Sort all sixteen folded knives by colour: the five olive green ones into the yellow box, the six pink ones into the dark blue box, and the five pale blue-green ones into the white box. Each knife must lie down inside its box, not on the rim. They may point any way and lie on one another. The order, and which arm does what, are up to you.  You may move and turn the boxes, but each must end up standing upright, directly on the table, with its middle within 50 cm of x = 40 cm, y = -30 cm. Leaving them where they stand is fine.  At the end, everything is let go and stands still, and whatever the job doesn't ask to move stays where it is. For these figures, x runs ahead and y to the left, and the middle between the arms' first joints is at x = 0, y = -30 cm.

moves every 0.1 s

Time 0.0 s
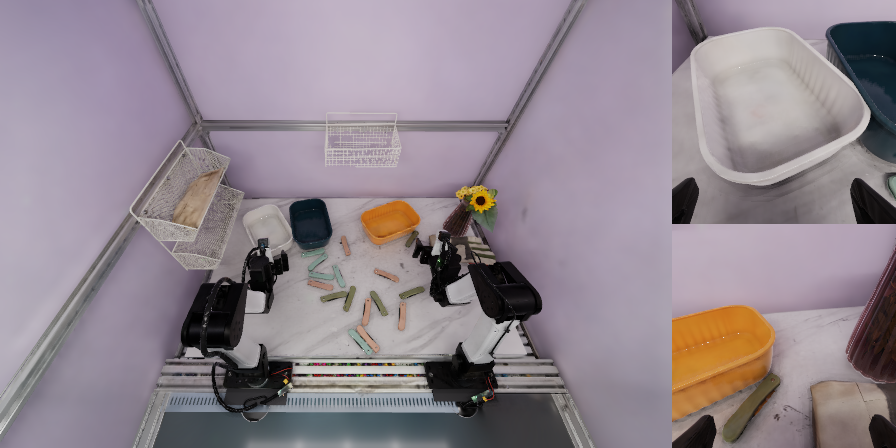C551 R601697392509520598599504490096 L446702379487537592599503513097

L506495497500501500460
L512489495501501500460
L532490484495503499464
L551493473490504499484
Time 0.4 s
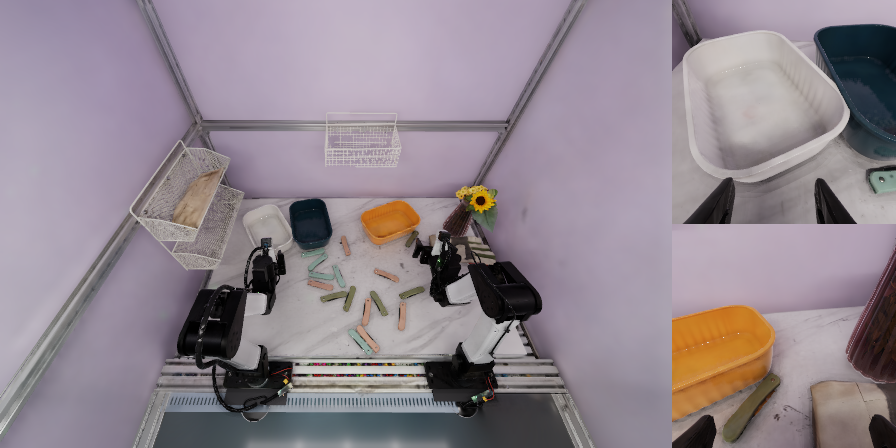C551 R601697392509520598599504490096 L452698377490538592600503509047

L565501463483505499492
L565510457478503500500
L560518455474501502500
L557521454473499504500
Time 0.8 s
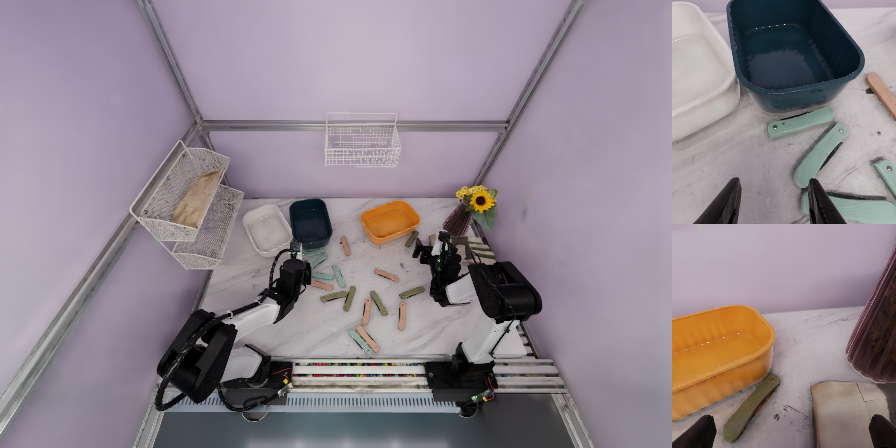C551 R601697392509520598599504490096 L480698366504553585600501495043

L555519453473498505500
L554516453474498506500
L553512454476498506500
L552510453477498506500
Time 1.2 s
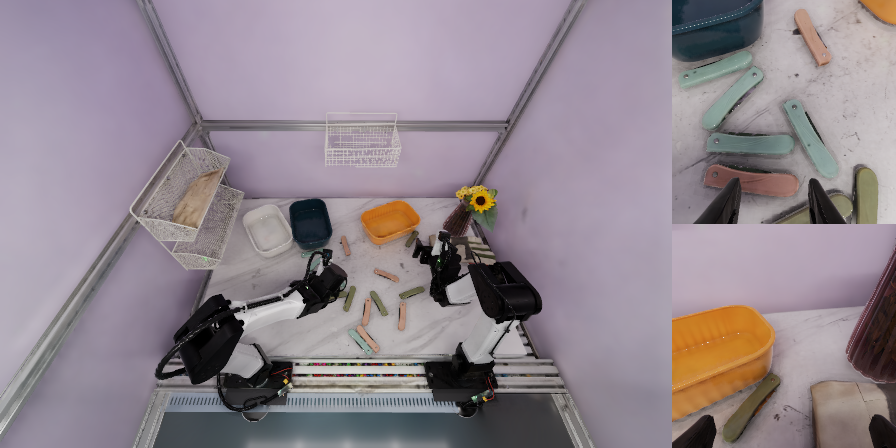C551 R601697392509520598599504490096 L504700353509572569599501487043

L552509453478499506500
L554507454478500505500
L553511455478501505500
L552514455478501505500
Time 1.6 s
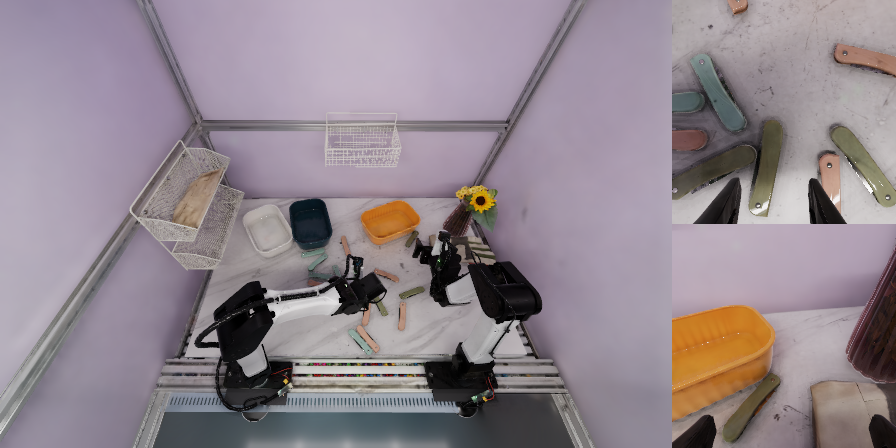C551 R601697392509520598599504490096 L527701340511584554598499481043

L535516464482501505500
L518515472486500505500
L501510483491498504500
L496505490495498504500
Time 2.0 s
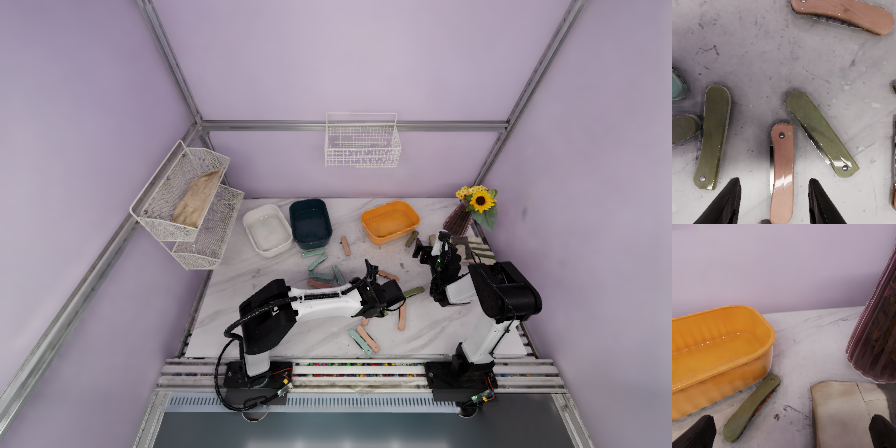C551 R601697392509520598599504490096 L536706333509590543598499481043

L496502494497499503500
L497500496498500503500
L498500496
L498500497
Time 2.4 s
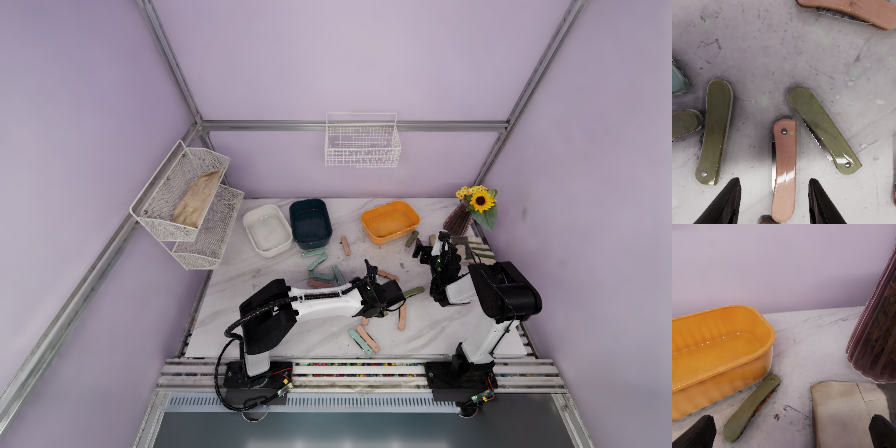C551 R601697392509520598599504490096 L535706333508590542598499481043

L498500497
L498501497
L499501498
hold
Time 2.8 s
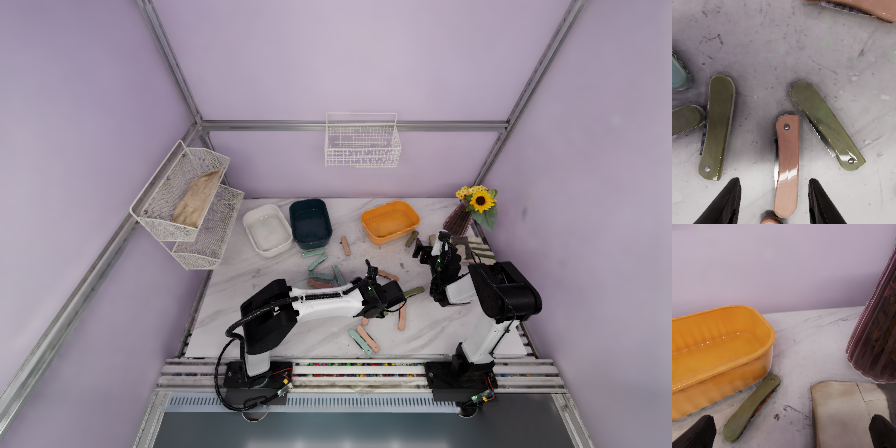C551 R601697392509520598599504490096 L535706332507591541598501481043

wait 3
L502507499
L503515497
L505524496
L504531495
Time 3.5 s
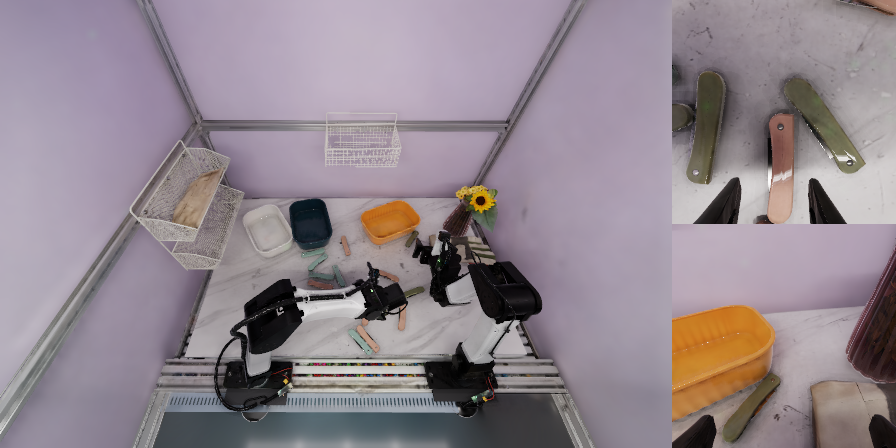C551 R601697392509520598599504490096 L536708331507591541598501481043

L502530496
L501526498
L501518500
L501514501
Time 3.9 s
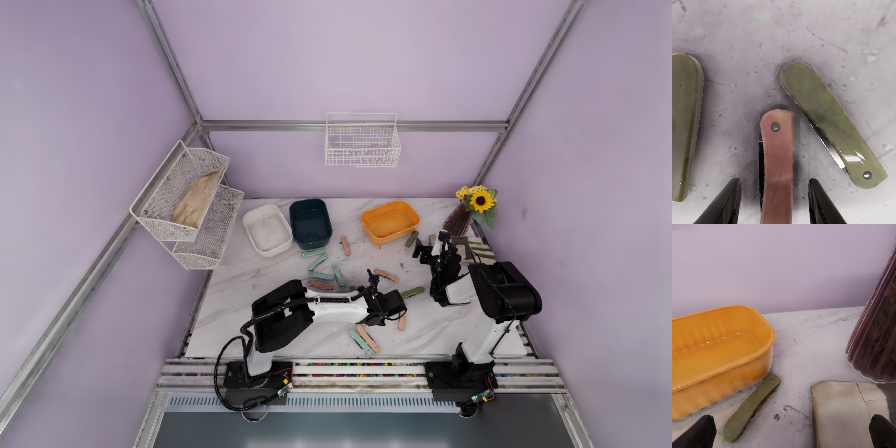C551 R601697392509520598599504490096 L536716330506591540598502481043

L499513500
L498514500
L496515499
L496516499
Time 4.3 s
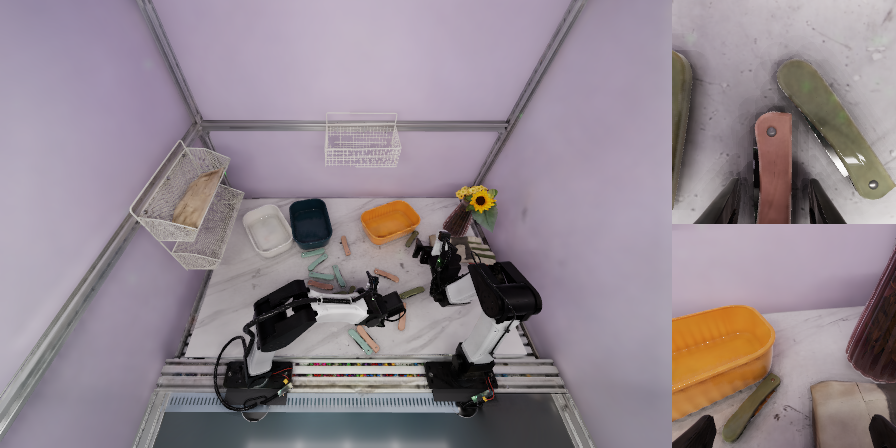C551 R601697392509520598599504490096 L537719330507591540598501481043

L496512499501500500460
L496509499501500500460
L495508499501501500478
L495508499500500501478
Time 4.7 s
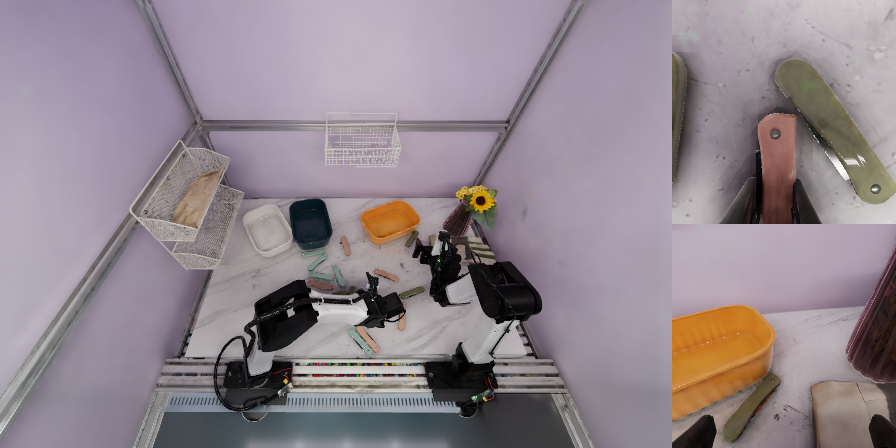C551 R601697392509520598599504490096 L537720330508591541598500481022

L495508498500500501478
L496494499
L498479500
L498466500
L500453501
L500458501
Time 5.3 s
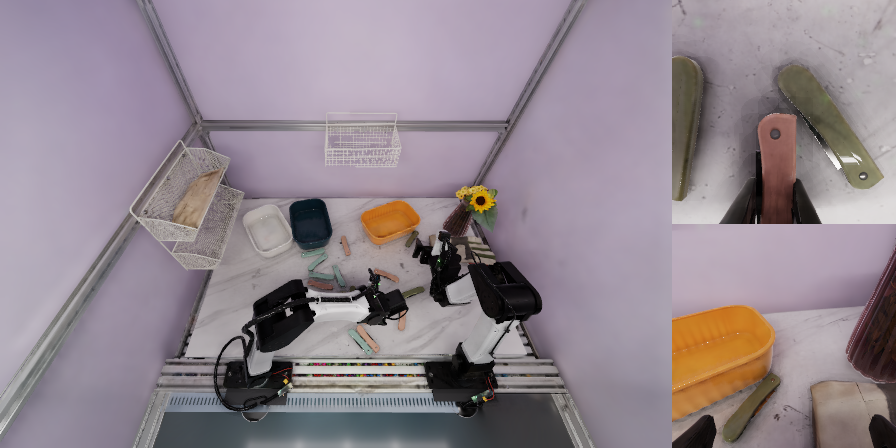C551 R601697392509520598599504490096 L537714330506591540598502481022

L498469500
L495483499
L496490499
L498489499
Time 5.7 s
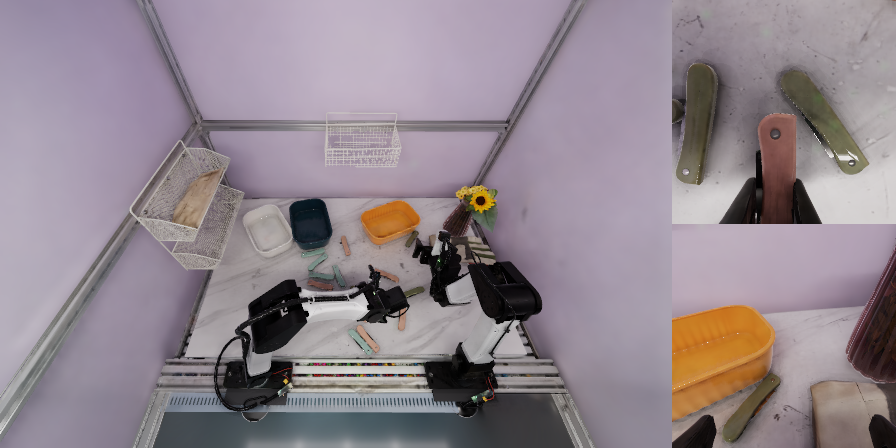C551 R601697392509520598599504490096 L536711330505591540598503481023

L500489500
L501489501
L502490501502500497490
L502493501
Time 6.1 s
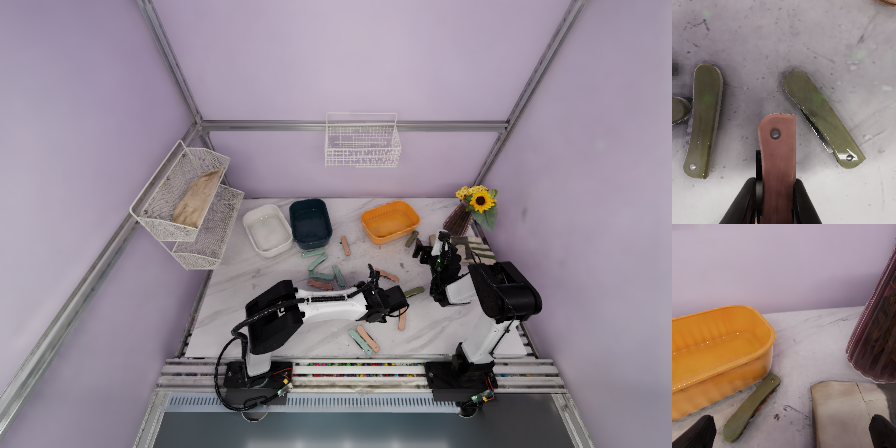C551 R601697392509520598599504490096 L536708330507591541598502481023

L501497501
hold
hold
hold
hold
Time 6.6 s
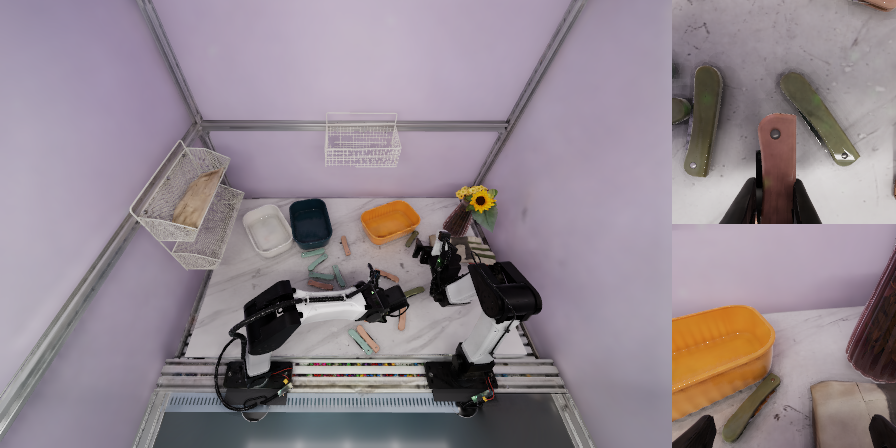C551 R601697392509520598599504490096 L536707330507591541598501481023

hold
hold
L499501501
L498502500
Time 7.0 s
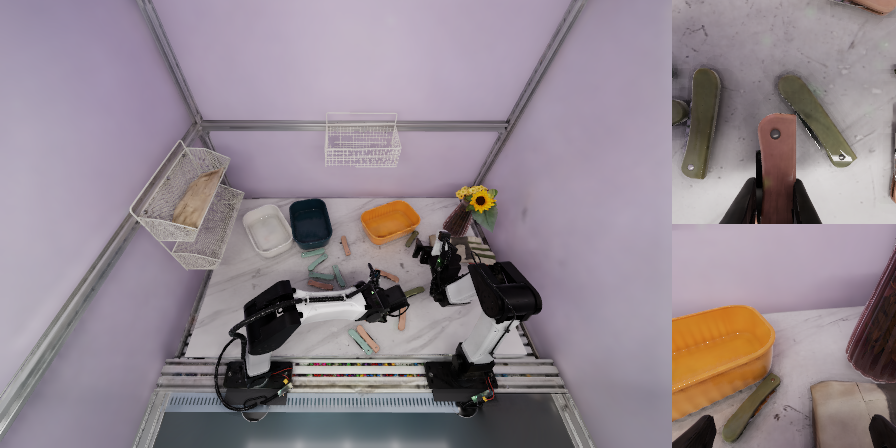C551 R601697392509520598599504490096 L537707330508591541598500481023

L498502500
L498502500
L498502500
hold
hold
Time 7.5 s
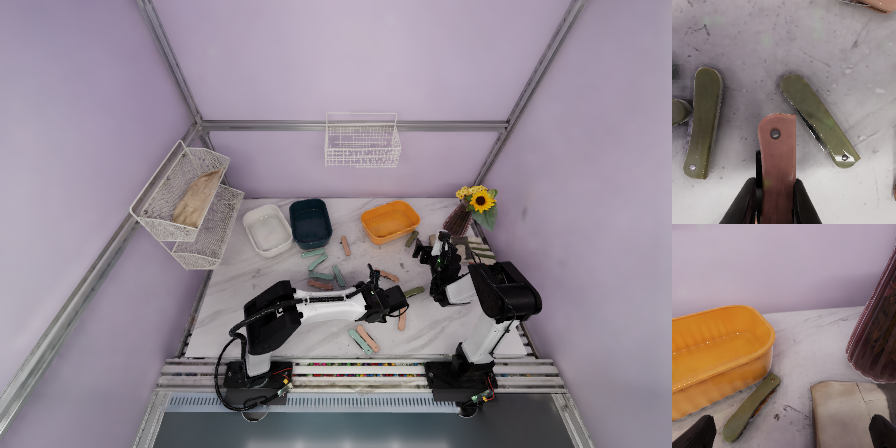C551 R601697392509520598599504490096 L536708330508591542598501481023

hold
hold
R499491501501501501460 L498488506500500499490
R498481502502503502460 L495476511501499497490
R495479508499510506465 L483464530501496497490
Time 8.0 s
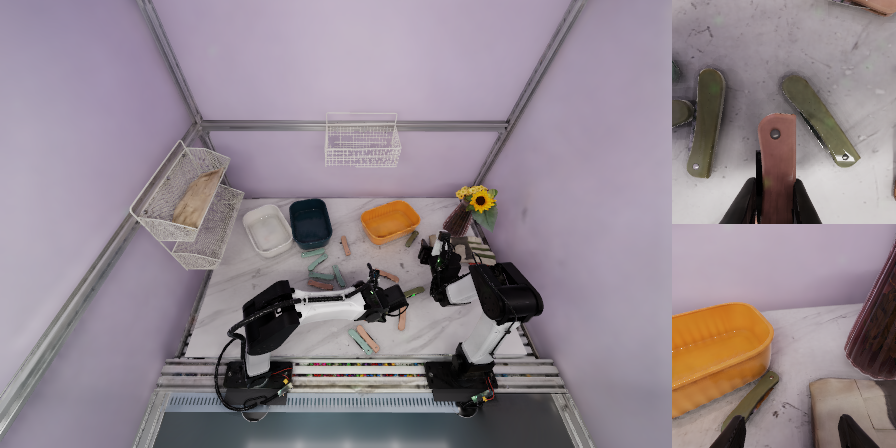C551 R601697392510522597599504489054 L535706331508590542598500481023

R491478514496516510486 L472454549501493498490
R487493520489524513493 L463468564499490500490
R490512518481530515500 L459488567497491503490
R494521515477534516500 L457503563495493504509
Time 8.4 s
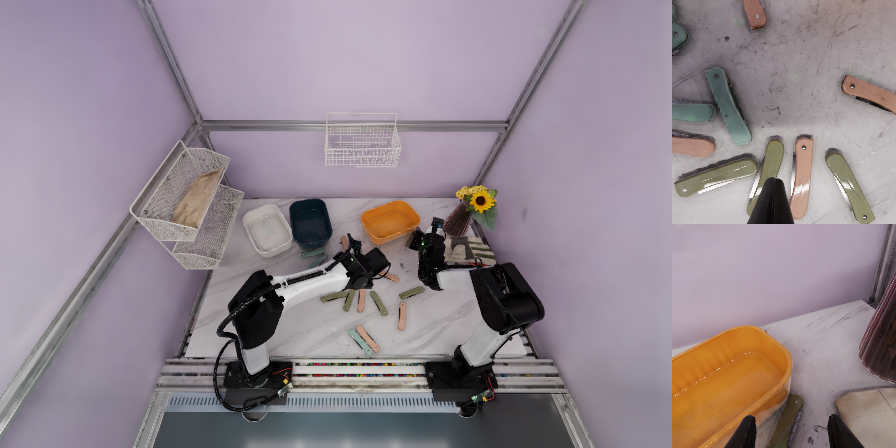C551 R593689401522529593595516472043 L523696353503589546600498497000

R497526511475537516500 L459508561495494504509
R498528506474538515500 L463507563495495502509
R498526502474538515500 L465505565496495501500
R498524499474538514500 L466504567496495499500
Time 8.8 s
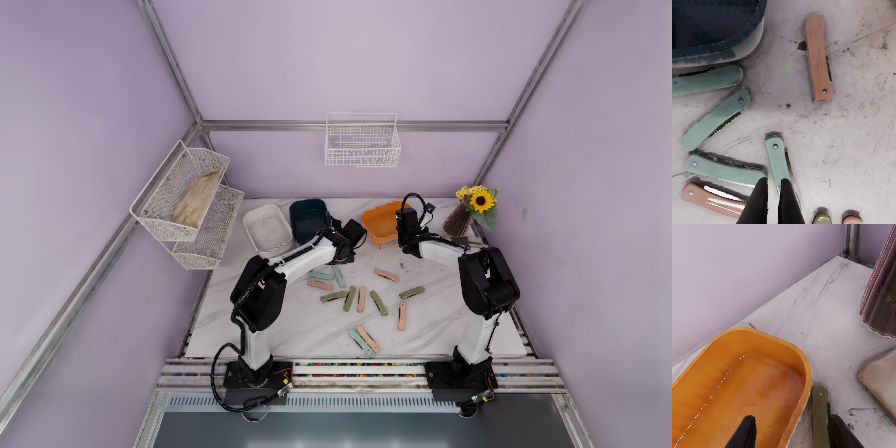C551 R587691411541551576577526441043 L508696375495589544599501510009

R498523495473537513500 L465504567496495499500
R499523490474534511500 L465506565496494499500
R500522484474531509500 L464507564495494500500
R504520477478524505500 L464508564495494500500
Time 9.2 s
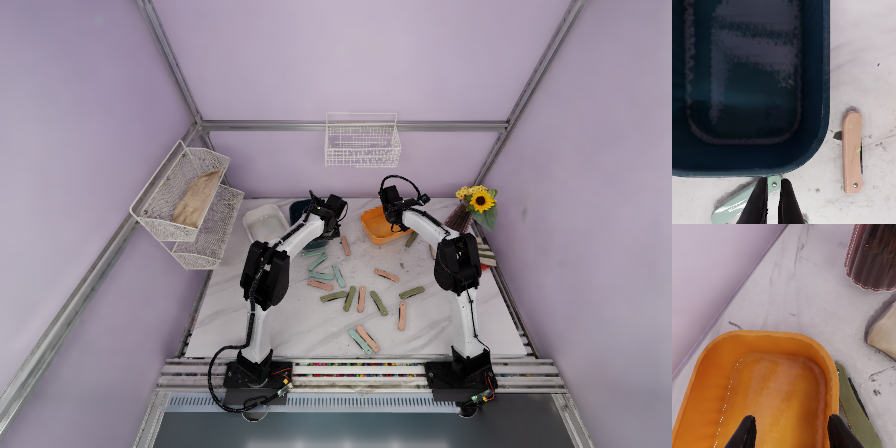C551 R582693418550569552551526418043 L495696399490589544598500522009

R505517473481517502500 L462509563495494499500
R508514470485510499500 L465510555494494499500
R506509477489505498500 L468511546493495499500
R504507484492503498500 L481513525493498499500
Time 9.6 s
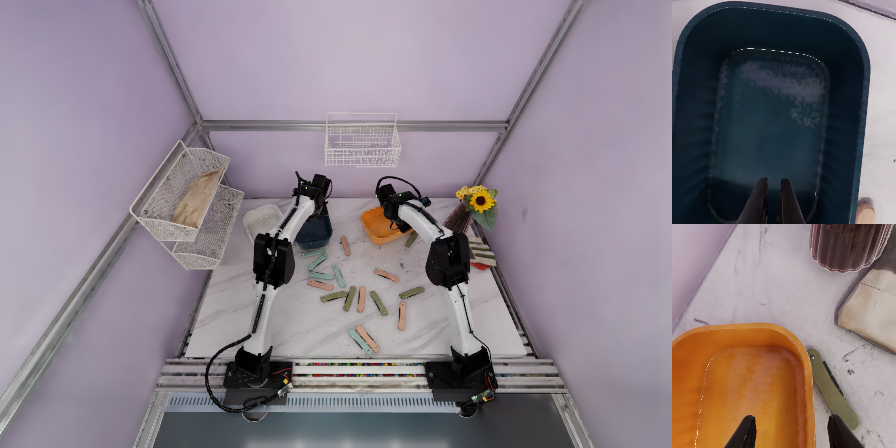C551 R583696413552575540541518411043 L483695421486588546595498533009

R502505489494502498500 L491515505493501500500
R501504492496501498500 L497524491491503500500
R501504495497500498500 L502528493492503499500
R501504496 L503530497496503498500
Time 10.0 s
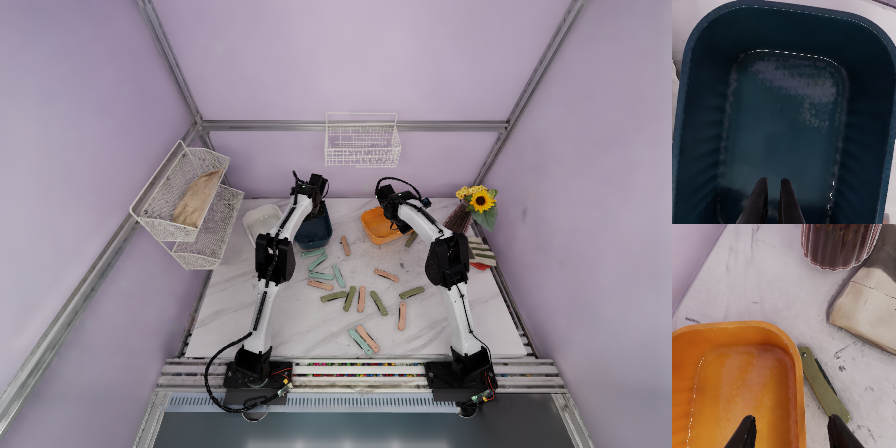C551 R584696411553576537540516410043 L480699421484590541594502534009

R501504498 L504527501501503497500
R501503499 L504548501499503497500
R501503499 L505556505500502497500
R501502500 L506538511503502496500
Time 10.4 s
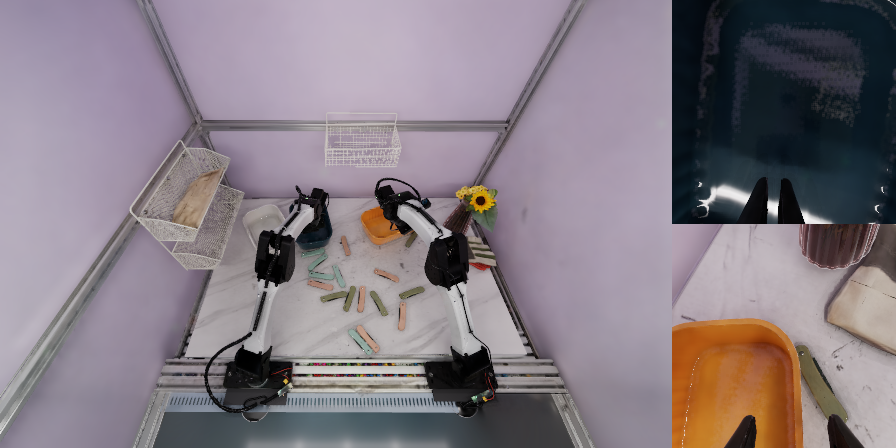C551 R584697411554576536540515410043 L479715417482592535594506533009

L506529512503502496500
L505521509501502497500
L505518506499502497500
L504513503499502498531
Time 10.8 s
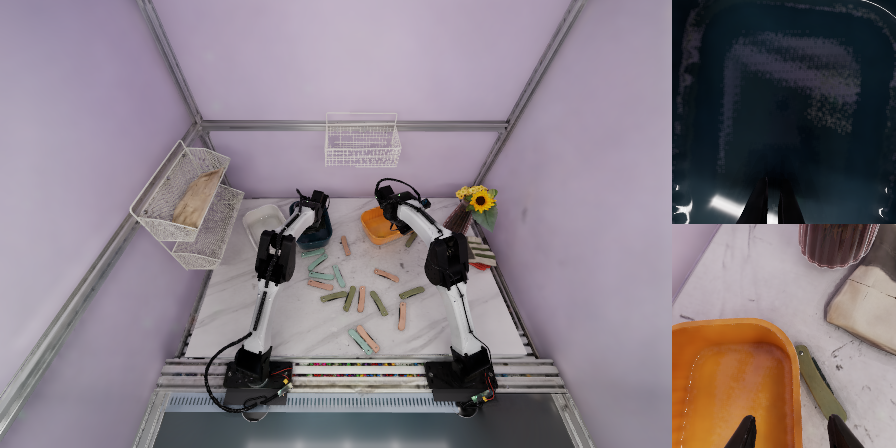C551 R584697411554576536540514410043 L480718419483591538594503533016

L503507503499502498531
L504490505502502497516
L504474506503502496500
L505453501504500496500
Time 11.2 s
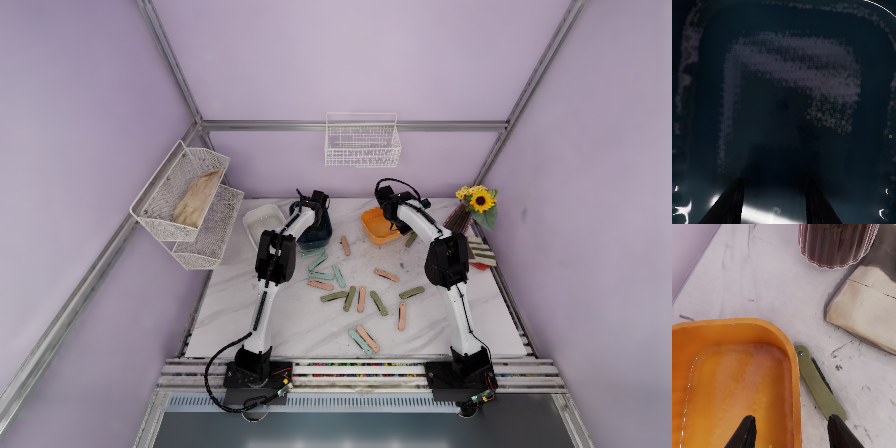C551 R584697411554576536540514410043 L480717420483591539594503533039

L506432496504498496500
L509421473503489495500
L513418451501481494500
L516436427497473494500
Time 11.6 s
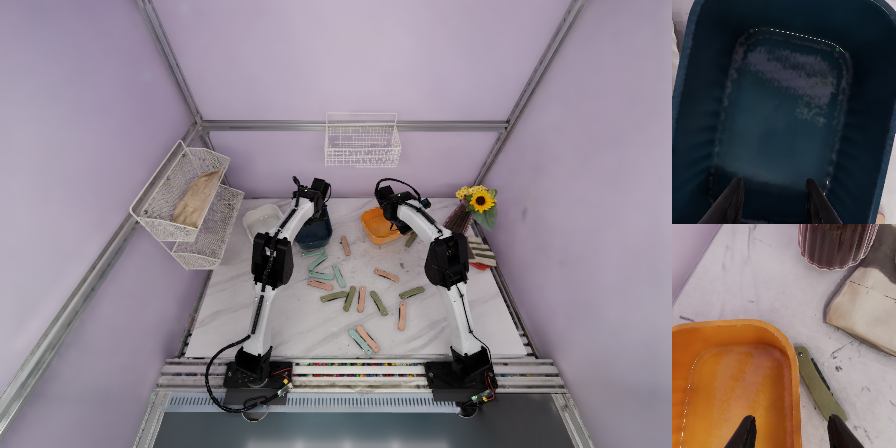C551 R584697411554576536540514410043 L483695414483589542590497543039

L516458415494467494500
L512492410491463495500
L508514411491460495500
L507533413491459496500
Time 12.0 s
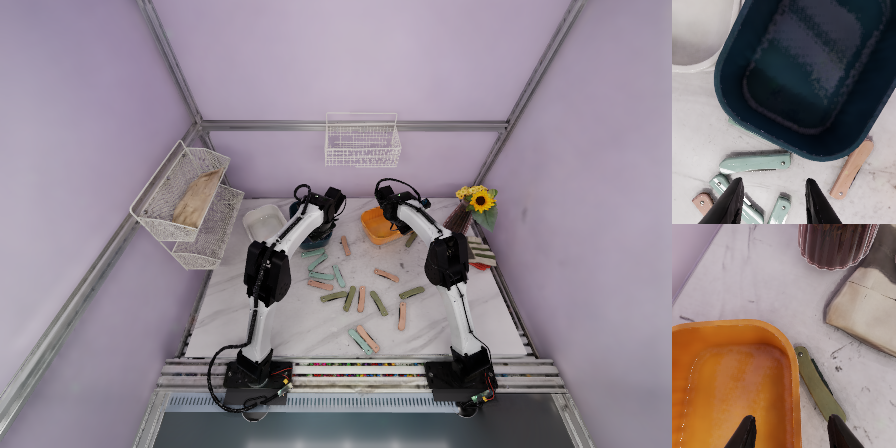C551 R584697411554576536541514410043 L490690387477593529573497569039

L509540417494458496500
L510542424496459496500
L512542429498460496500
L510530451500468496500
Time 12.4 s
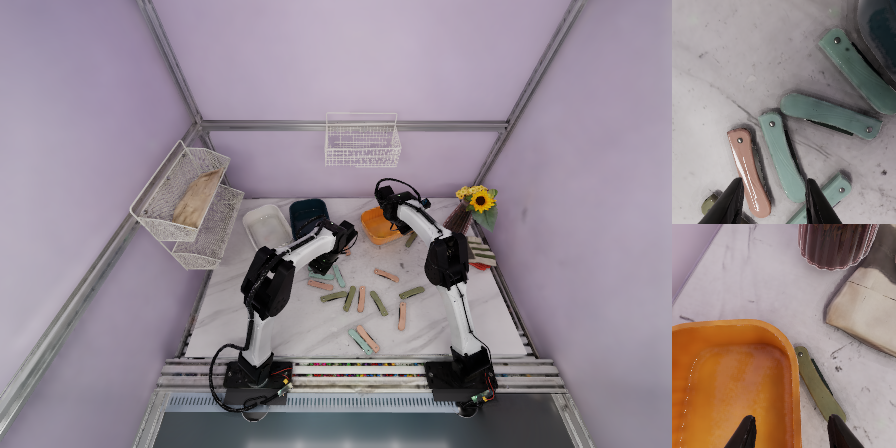C551 R584697411554576536541514410043 L492705362468594513545503589039

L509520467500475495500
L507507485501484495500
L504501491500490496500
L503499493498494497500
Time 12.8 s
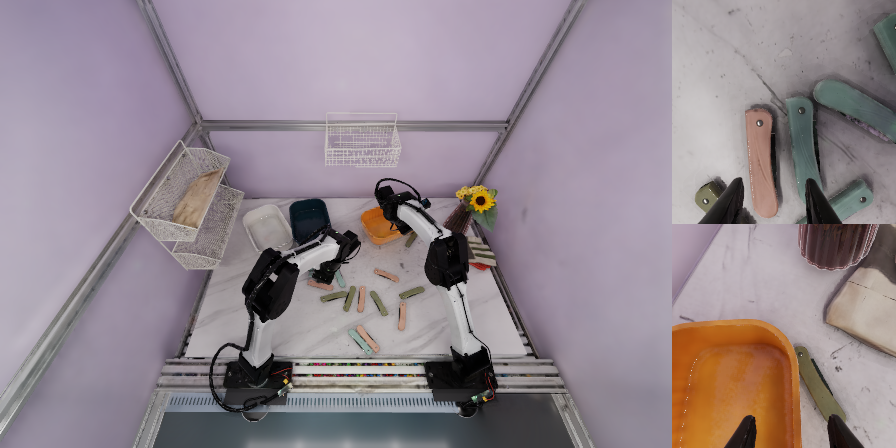C551 R584697411554576536541514410043 L494709358468594511530499595039

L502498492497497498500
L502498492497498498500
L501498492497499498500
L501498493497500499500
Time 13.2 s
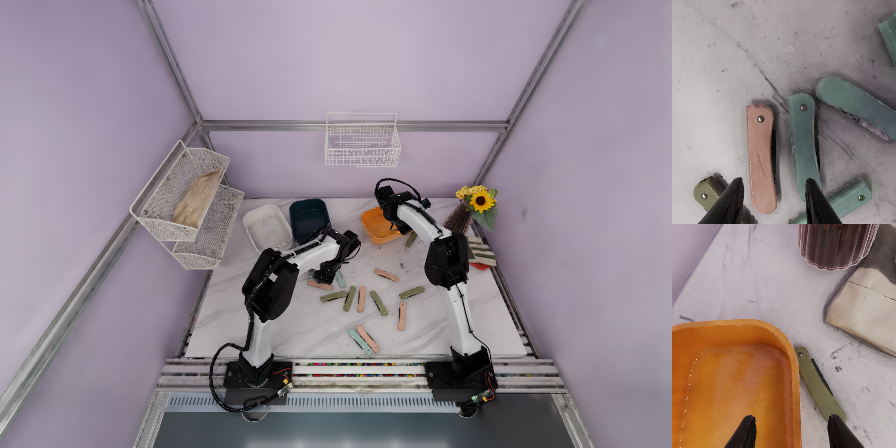C551 R584697411554576536541514410043 L494709357470595511528498596039

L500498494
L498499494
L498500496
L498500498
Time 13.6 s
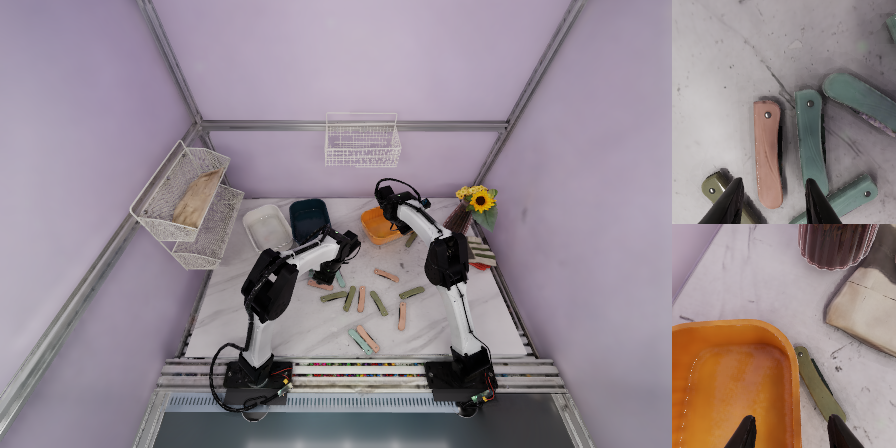C551 R584697411554576536541514410043 L495708356470595509528500596039

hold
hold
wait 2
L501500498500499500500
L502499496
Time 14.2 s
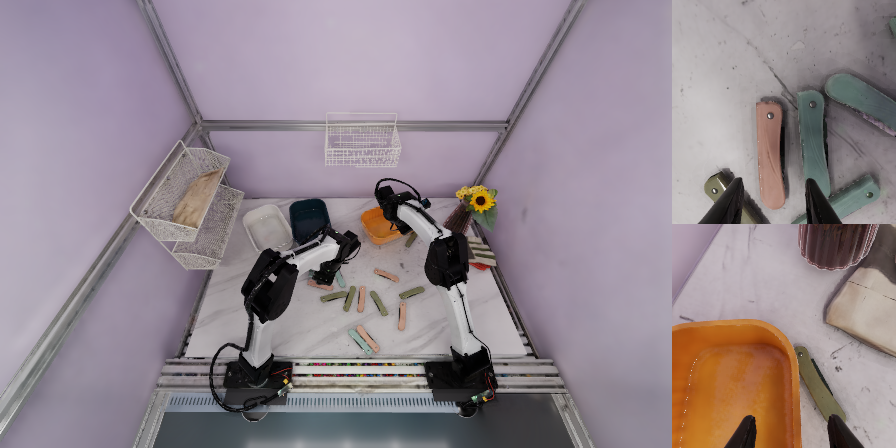C551 R584697411554576536541514410043 L494708355469595508528501596039

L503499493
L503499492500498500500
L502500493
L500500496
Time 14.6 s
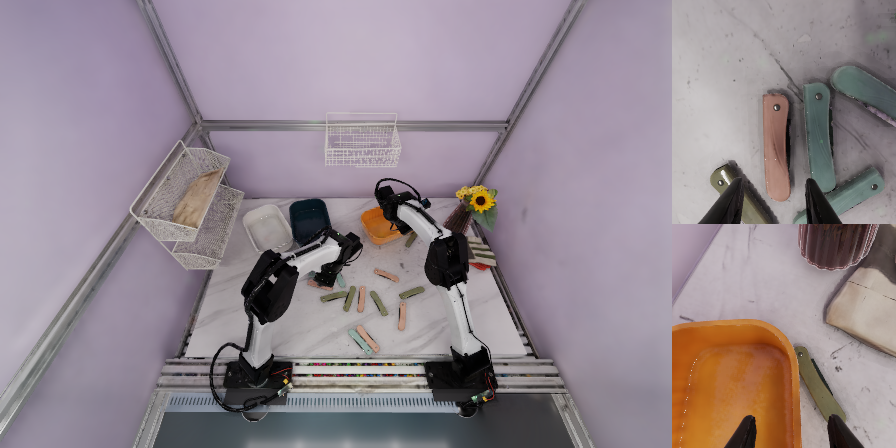C551 R584697411554576536541514410043 L496708354469595508528500596039

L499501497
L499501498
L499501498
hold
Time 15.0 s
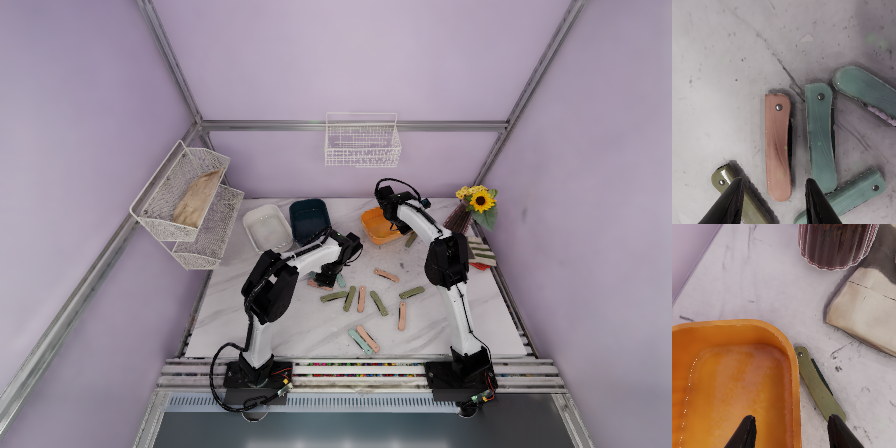C551 R584697411554576536541514410043 L495708353469595508527501596039

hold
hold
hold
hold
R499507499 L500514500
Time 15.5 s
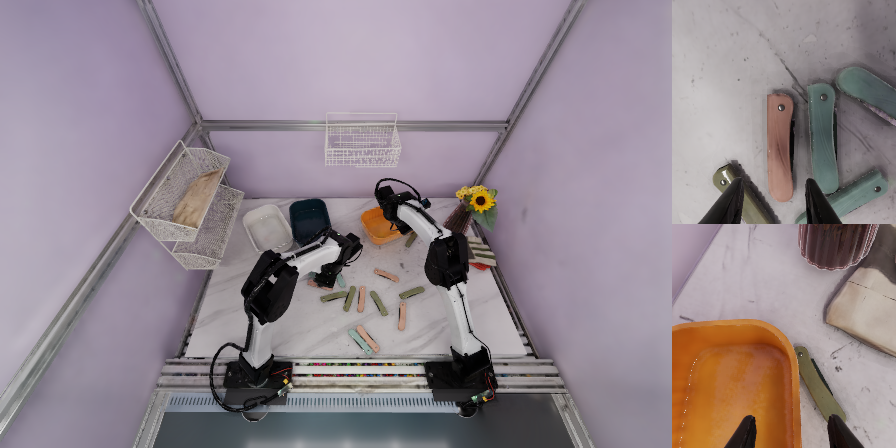C551 R584697411554576536541514410043 L495708353469595508526501596039

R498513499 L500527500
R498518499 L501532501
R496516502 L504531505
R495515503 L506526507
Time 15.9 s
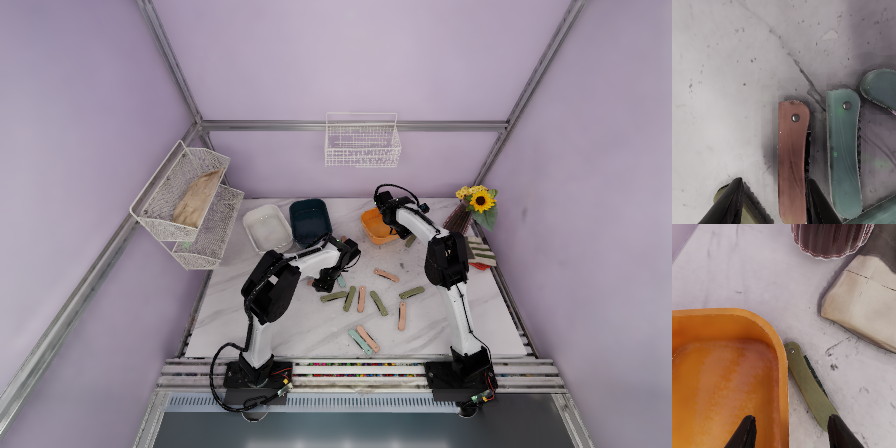C551 R584703409555576534541511409043 L494714351469595507526502596039

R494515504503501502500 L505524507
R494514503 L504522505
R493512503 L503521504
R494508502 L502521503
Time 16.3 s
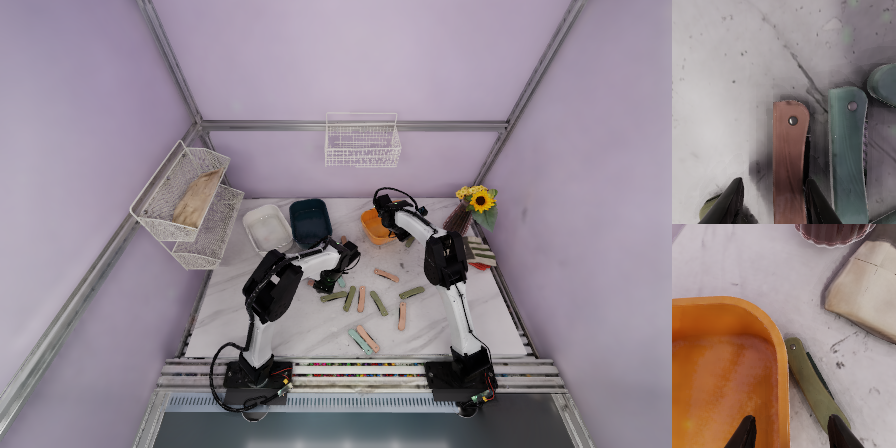C551 R584707410555576534541512409043 L494717351470595508526500596039

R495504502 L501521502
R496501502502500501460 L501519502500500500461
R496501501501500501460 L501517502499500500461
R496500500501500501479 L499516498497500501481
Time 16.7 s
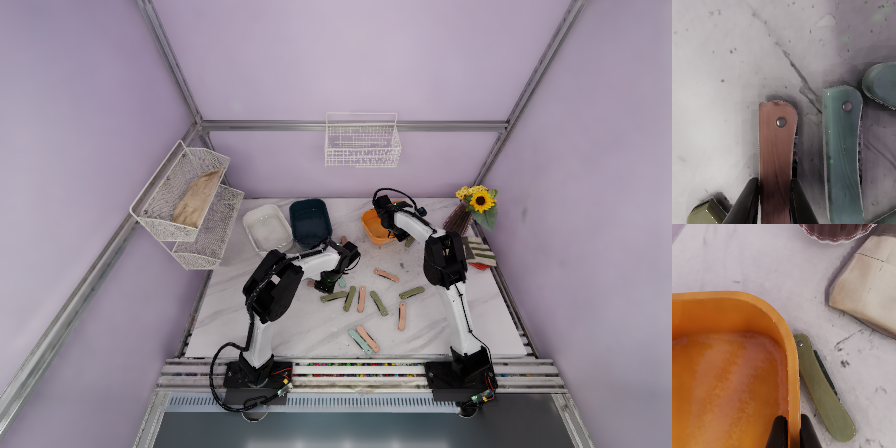C551 R583708410554576535541513410005 L495718353470595510526498596020

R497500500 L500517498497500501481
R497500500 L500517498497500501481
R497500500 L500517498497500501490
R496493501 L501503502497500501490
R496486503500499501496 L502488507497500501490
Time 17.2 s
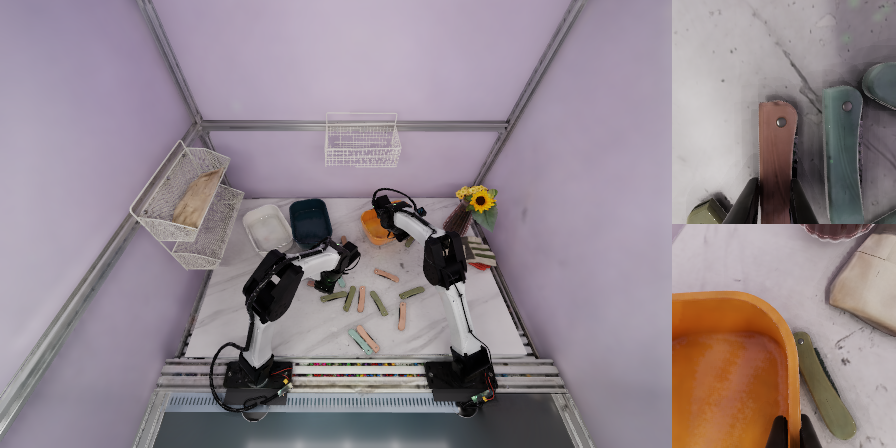C551 R583708410554576535541513410005 L495718352470595510526498596020

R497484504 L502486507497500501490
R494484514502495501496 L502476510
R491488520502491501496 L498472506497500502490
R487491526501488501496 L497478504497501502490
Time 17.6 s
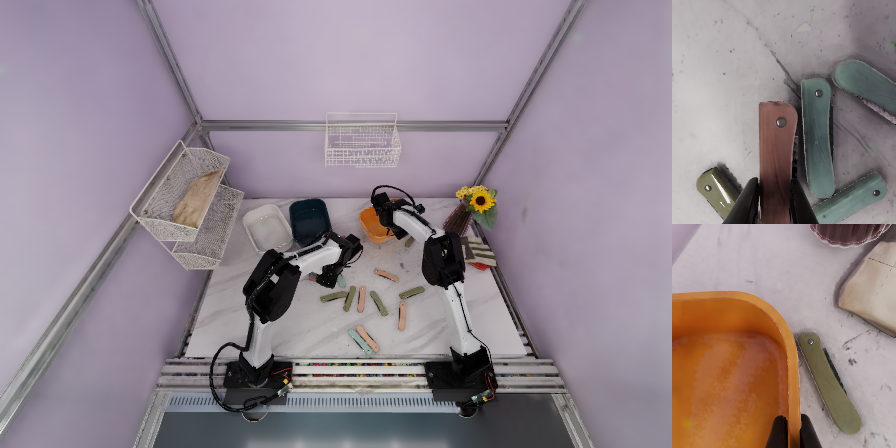C551 R581706413553576537545512411005 L497710355471595510526498597020

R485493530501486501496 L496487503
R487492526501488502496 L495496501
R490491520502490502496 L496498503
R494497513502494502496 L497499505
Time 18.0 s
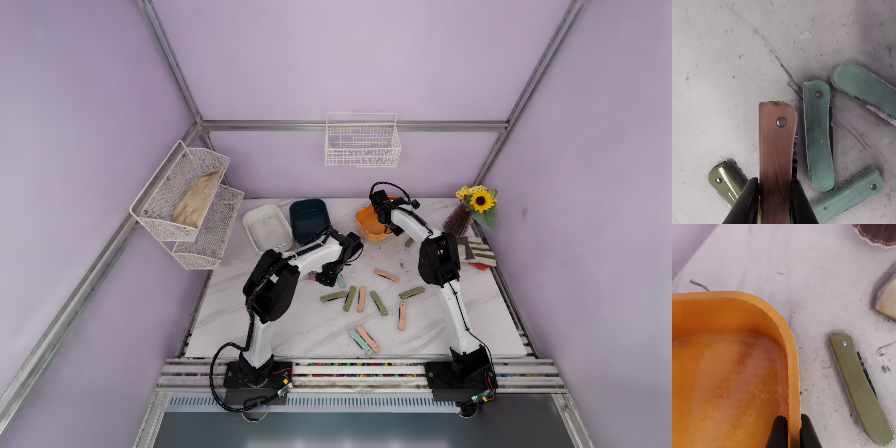C551 R578707418550576541553510416005 L496708354469595508527501596020

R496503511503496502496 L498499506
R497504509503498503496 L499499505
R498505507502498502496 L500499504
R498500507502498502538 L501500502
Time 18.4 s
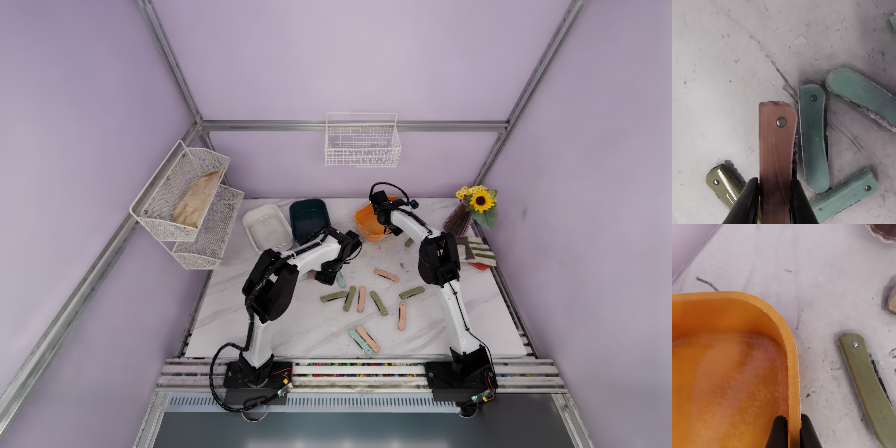C551 R578708419549576543555512417011 L496707355470595508527501596020

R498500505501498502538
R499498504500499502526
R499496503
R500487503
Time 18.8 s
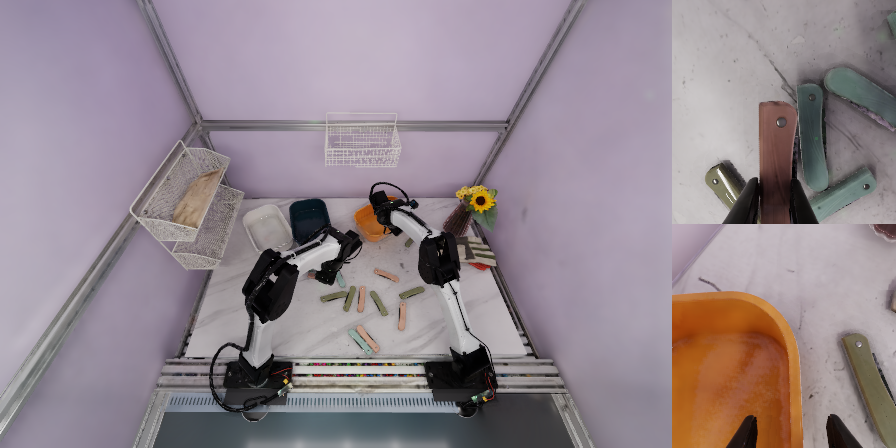C551 R577708420549576544555513417042 L496707355470595508527500596020

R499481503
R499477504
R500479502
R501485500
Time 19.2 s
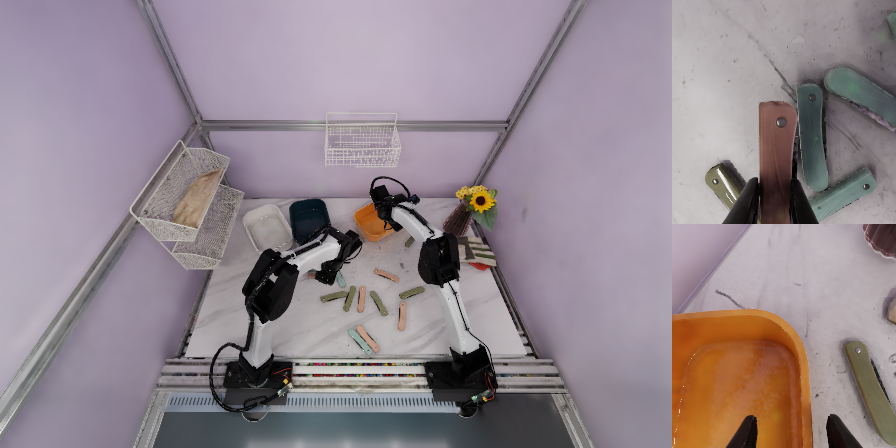C551 R577702421548575545554515417042 L496707355470595508527500596020

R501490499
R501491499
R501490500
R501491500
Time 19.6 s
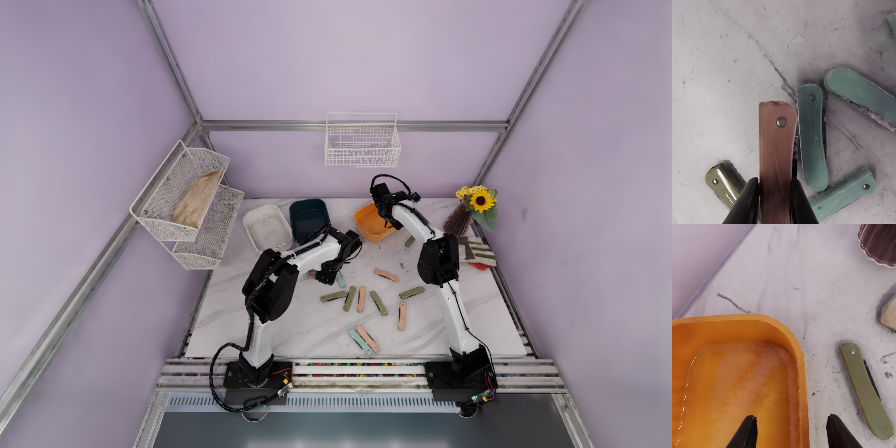C551 R577699420548575544555514417042 L496707355470595508527500596020

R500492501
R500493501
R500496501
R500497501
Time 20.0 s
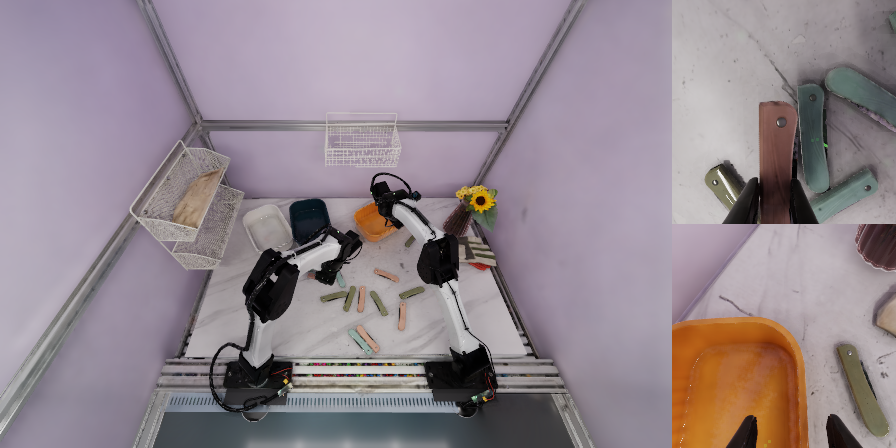C551 R577698420549576544555513417042 L496708355470595508527501596020

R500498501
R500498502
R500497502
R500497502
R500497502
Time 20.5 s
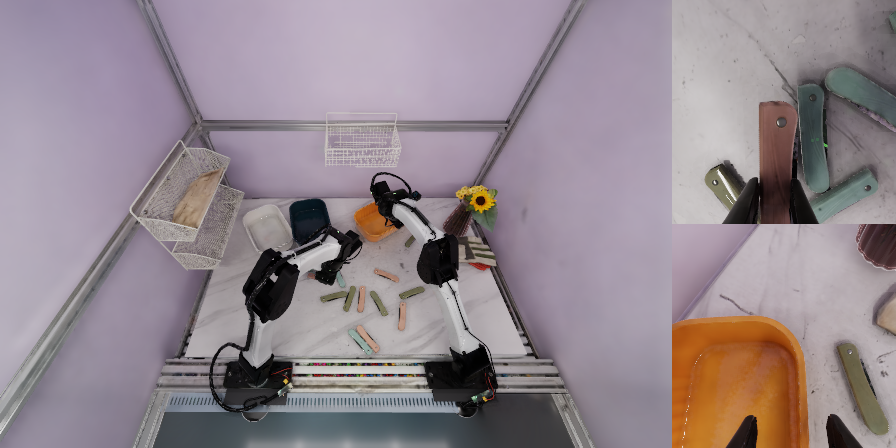C551 R577697420548576544555514417042 L496708355470595508527501596020

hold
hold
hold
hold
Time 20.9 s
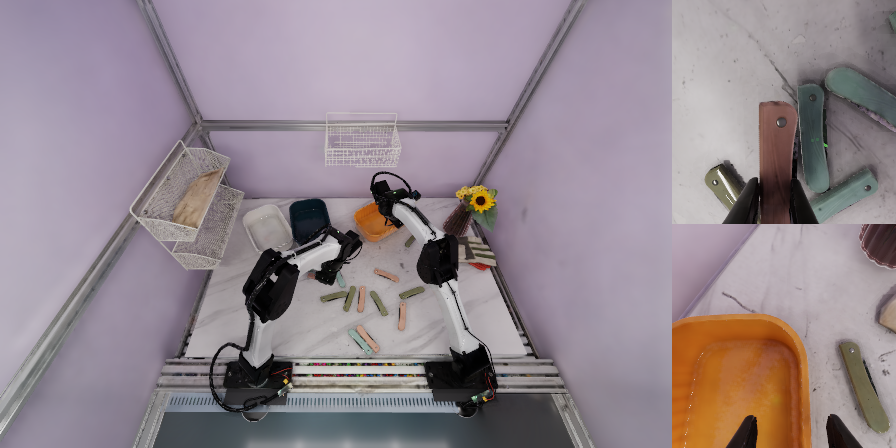C551 R576697420547577544555513418042 L496708355470595508527501596020

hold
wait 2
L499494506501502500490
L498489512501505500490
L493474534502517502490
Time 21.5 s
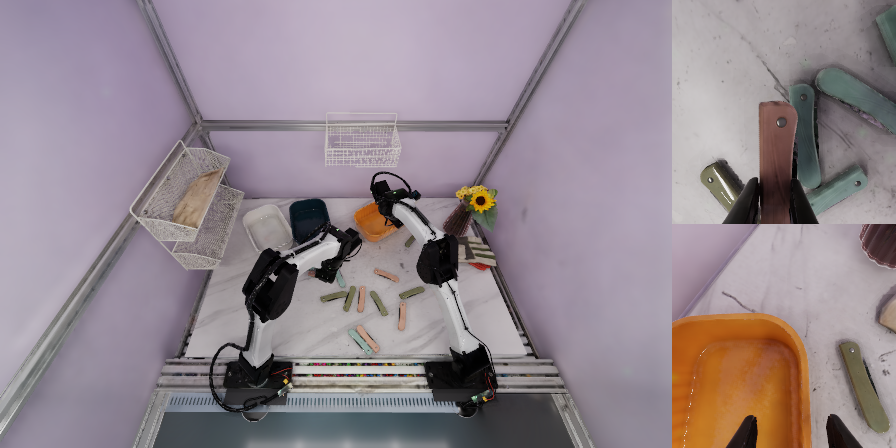C551 R576697420547577544556513418042 L496706358471595510529499596020

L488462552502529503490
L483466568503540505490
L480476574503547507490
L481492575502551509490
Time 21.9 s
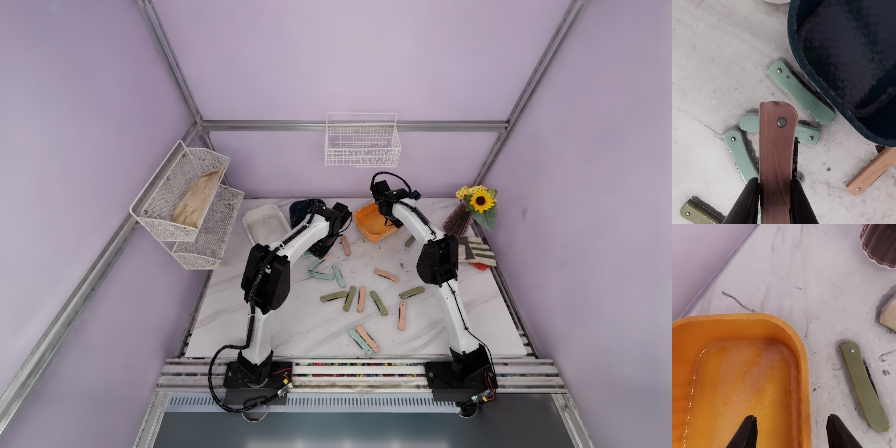C551 R576697420547577544556513418042 L490695379475594522557496582020

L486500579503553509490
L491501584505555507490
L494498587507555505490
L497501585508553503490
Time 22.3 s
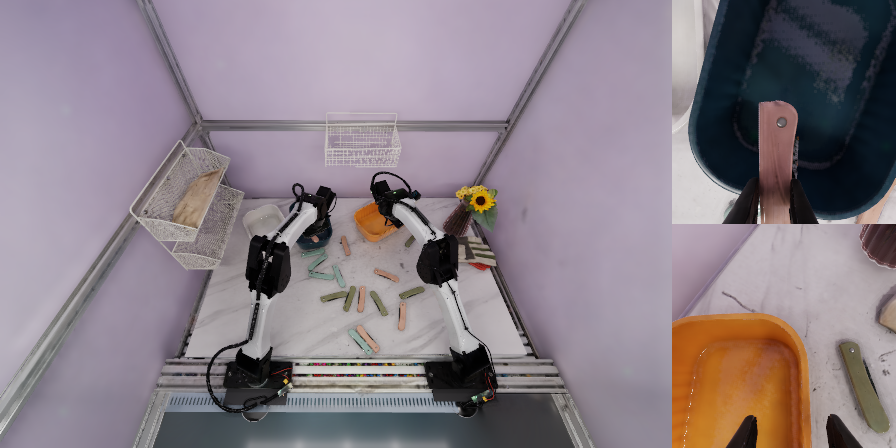C551 R576697420547577544556513418042 L483697402481593532588501547020

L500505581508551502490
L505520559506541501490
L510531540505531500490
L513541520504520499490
